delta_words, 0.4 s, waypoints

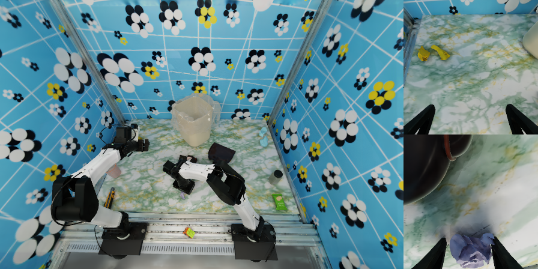R -100 861 320, 0 100 -1, 90 -1 -44, 59. L -364 713 536, 1 73 69, 100 0 -2, 93. Camera 874, -1 76 65, 100 1 0

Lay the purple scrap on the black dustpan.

R right 6 down 5 near 4 tipright 1 close 11 L open 1
